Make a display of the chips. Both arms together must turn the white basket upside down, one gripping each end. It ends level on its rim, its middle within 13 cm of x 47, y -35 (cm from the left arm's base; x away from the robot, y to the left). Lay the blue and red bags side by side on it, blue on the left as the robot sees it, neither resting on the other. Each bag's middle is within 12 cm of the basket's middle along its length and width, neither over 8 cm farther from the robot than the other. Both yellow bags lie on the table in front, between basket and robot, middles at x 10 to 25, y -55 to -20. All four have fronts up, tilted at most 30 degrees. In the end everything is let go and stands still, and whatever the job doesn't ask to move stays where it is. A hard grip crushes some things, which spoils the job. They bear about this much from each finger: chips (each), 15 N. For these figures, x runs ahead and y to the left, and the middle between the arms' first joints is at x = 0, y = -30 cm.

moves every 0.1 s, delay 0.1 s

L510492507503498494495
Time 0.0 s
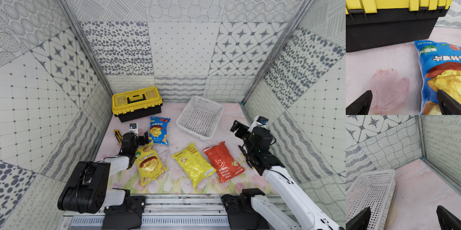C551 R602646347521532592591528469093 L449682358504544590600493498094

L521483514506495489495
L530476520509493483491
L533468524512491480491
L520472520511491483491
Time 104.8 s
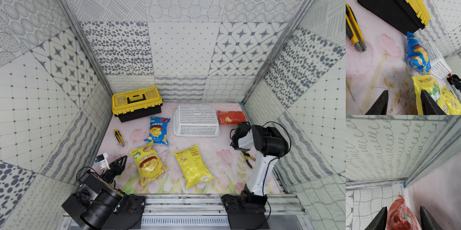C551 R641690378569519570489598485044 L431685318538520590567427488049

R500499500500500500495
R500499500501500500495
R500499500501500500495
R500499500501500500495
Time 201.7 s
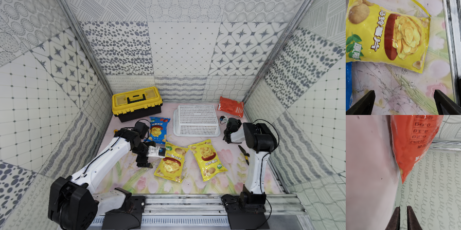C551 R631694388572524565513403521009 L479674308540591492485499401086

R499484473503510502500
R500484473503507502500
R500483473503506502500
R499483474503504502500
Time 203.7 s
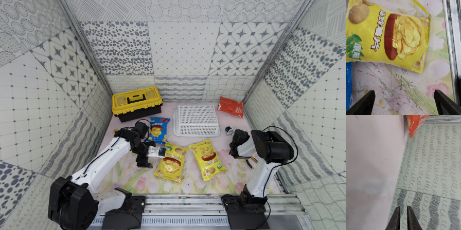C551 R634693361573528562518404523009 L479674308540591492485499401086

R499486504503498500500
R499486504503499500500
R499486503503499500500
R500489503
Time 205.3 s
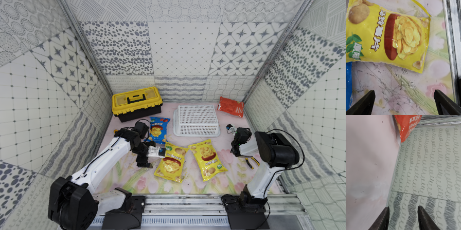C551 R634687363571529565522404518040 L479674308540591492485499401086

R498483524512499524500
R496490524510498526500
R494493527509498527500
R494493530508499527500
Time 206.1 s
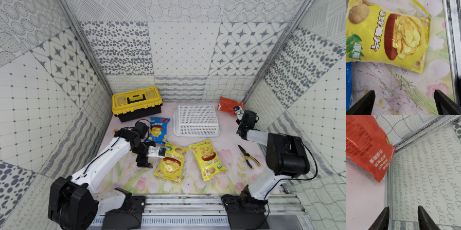C551 R634670384556537574560420494040 L479674308540591492485499401086

R492519531500500523500
R494518527500500519500
R494514531502501520500
R494514534502501521500
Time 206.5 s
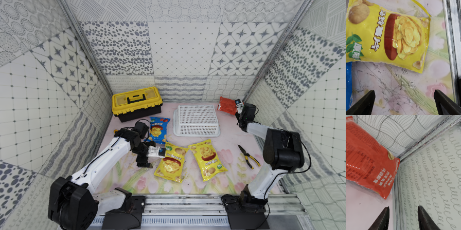C551 R633670393549543576573432492040 L479674308540591492485499401086

R495514530502501518500
R494515532502501519500
R494517533501501521500
R495516531501501518500
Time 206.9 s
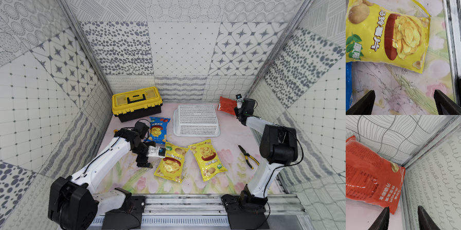C551 R632669404542546578583445488040 L479674308540591492485499401086

R494516532502502520500
R494518534501503522500
R494517541502504524500
R493519542502505526500
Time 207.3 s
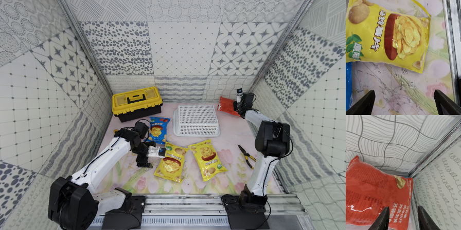C551 R631668416536549580590460484040 L479674308540591492485499401086

R493524537501506527500
R493527533500506526500
R493529521498505521500
R494530517497504517500
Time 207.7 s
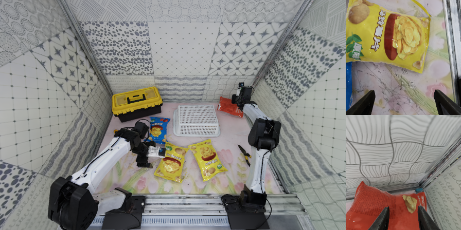C551 R630668429529550582596481477040 L479674308540591492485499401086

R494528514497504515500
R495524516498503513500
R495525513498502510500
R495526510497501508500
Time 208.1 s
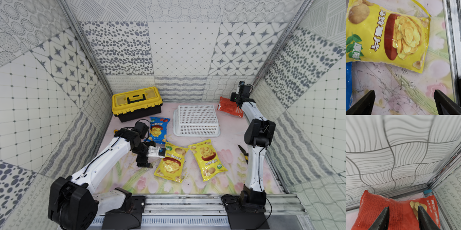C551 R630671435526552581596494474040 L479674308540591492485499401086

R495526509497501506500
R496524507497501505500
R496524507497501505500
R497525507497500504500
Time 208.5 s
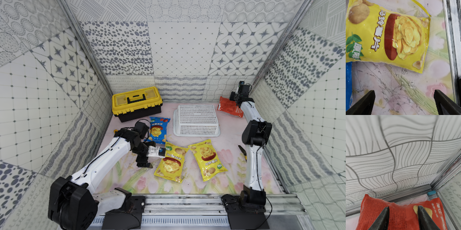C551 R630672437525553581596497473040 L479674308540591492485499401086

R497524507498500504500
R497525504497500504500
R496523502497500503500
R496519502498500503500
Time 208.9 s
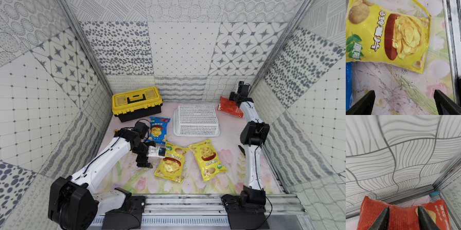C551 R630674439524554581596498473040 L479674308540591492485499401086

R497518502498500502500
R497517502
R497517502
R498516501
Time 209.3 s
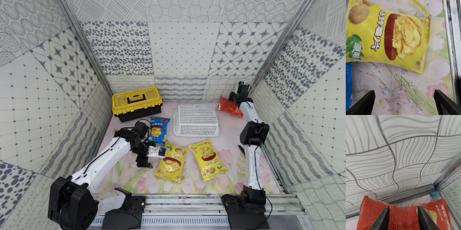C551 R630675439524554581596499473040 L479674308540591492485499401086

R499512500
R499505500
hold
hold
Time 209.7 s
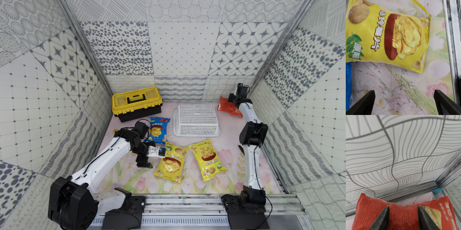C551 R629679439523556579596499472040 L479674308540591492485499401086

hold
R500503500
R500507500499500500500
R500507500
R500508500
R500510500499500501500
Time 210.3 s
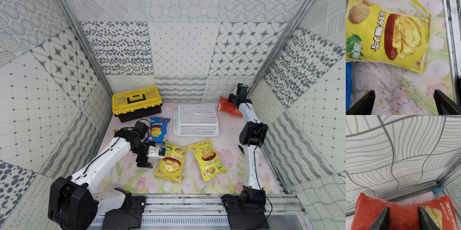C551 R629680439523556579596500472040 L479674308540591492485499401086

R500510500
R500512500
R500514500498500500500
R500514500
R501514500
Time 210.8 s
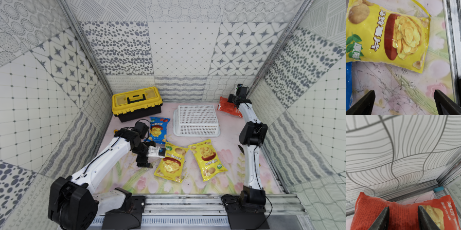C551 R629681439523557579596500472040 L479674308540591492485499401086

R501510500498500500500
R500508500
R501506500
R500503500
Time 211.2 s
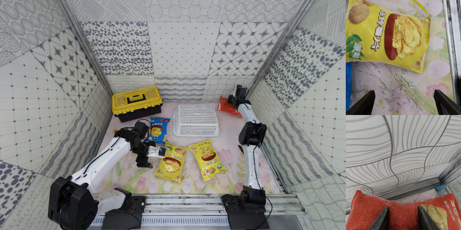C551 R629684439523558578596500472040 L479674308540591492485499401086

R501503500
R500503500
R500504499
R500503499
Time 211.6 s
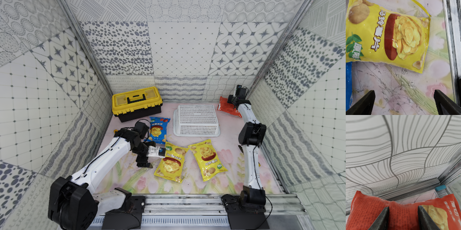C551 R629684439523558578596500472040 L479674308540591492485499401086

R501503499
R500503499
R500503499
R500503499
R500503499
R500503499
R500503499
R500504499
R500505499
R500506499
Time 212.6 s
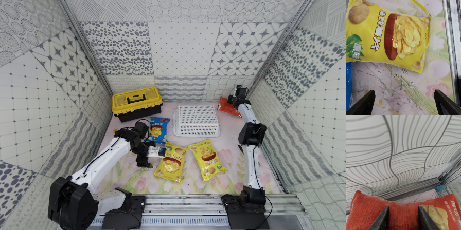C551 R629684439523558578596500472040 L479674308540591492485499401086

R500506499
R500506498
R500505497
R499506497
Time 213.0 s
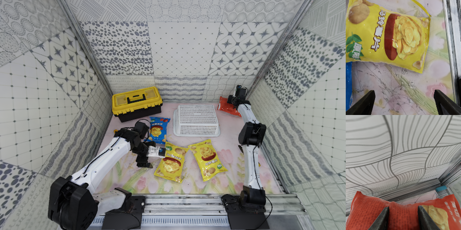C551 R629684440523557579596500472040 L479674308540591492485499401086

R499506497
R499505497497500501500
R500505496496500501500
R499505496496500501500
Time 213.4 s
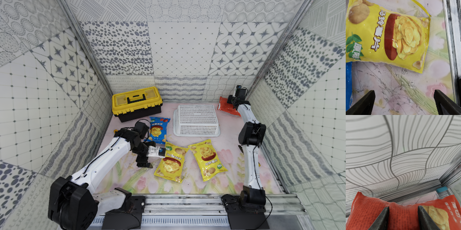C551 R629684440523556579596500473040 L479674308540591492485499401086

R499505497
R499505499
R500504499
R500504500
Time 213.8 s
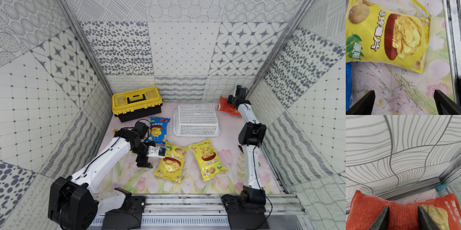C551 R629684439522559578596500473040 L479674308540591492485499401086

R500504500
R500504501
R501504500
R500504500
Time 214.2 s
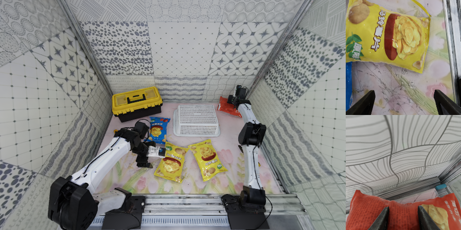C551 R629684439522559578596500473040 L479674308540591492485499401086

R500504500
R500504500
R500504500
R500503500
R500503500
R500503500
R500503500
R500503499
R500503499
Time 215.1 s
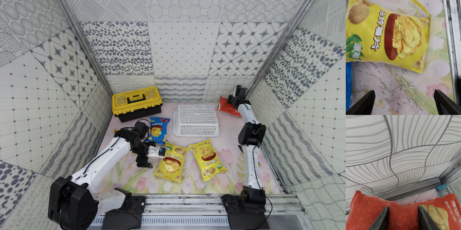C551 R629684439522558578596500472040 L479674308540591492485499401086

R500503499
R500503498
R500503498
R499503496
R499503494496499500500
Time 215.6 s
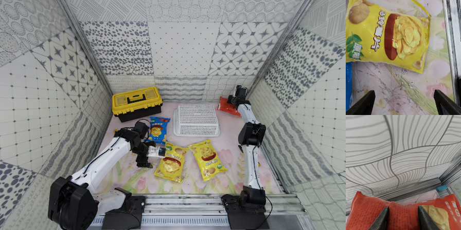C551 R629684440522557579596501473040 L479674308540591492485499401086

R499503491495499501500
R498502488493498501500
R497502486492498501500
R496502484491497501500
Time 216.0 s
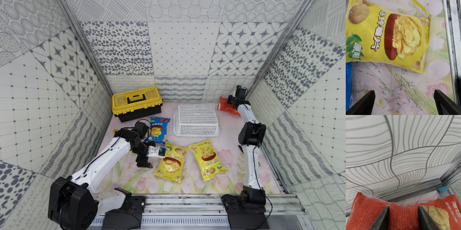C551 R629684440522557579596501473040 L479674308540591492485499401086

R495503483490497502500
R495503482489496502500
R494504482489496502500
R494504481489495502500
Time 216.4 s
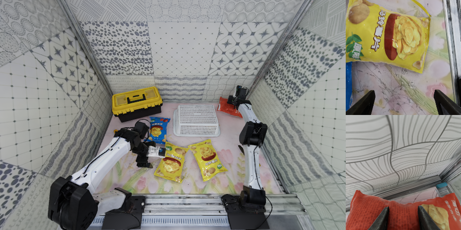C551 R629685438521560577596501473040 L479674308540591492485499401086

R494504479488495502500
R494504479488495502500
R495504481489496502500
R496504484491497501500
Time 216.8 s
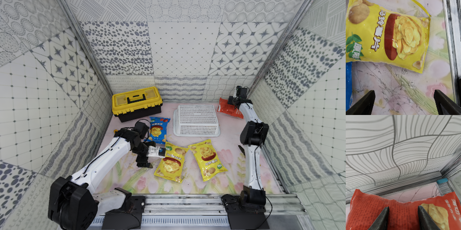C551 R628685435518564575597501476040 L479674308540591492485499401086

R497503486492498501500
R497503487493498501500
R498503487493498501500
R498503487493498501500
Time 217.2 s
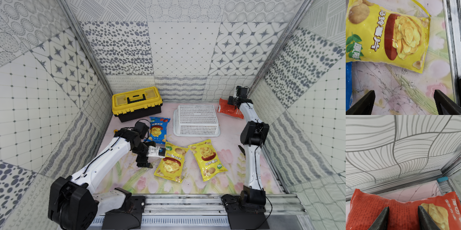C551 R627685434517565574597501477040 L479674308540591492485499401086

R498503489494498501500
R499503491495499501500
R499502493496499501500
R499502494497500500500
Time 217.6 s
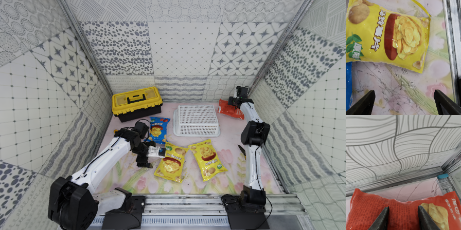C551 R627685433516568572598501478040 L479674308540591492485499401086

R499502495
R500502496
R500501498
R500501498
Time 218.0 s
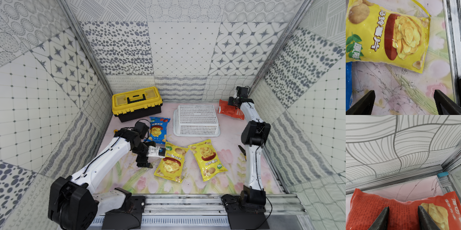C551 R627685432515569571598501478040 L479674308540591492485499401086

hold
hold
hold
hold
hold
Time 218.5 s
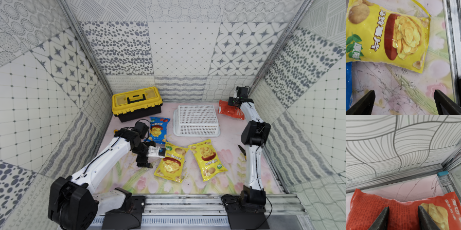C551 R627686431515570570598501478040 L479674308540591492485499401086

hold
hold
hold
R499500497499498501500
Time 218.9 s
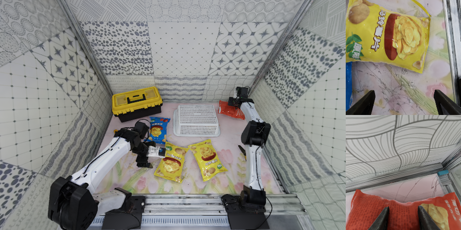C551 R627686431515570570598501478040 L479674308540591492485499401086

R499500493497497501500
R498500489496496501500
R499499488495495501500
R500490489498494501500
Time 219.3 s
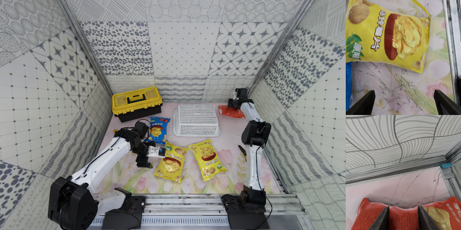C551 R626689428513575565598500480040 L479674308540591492485499401086

R499488489498493501500
R498487487498492500500
R498487487498491500500
R498486486499490499500
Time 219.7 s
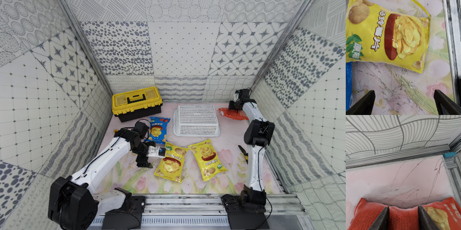C551 R625691421507580560599502486040 L479674308540591492485499401086

R498486486499490499500
R499485487499491499500
R499485490500491499500
R500484497503493499500
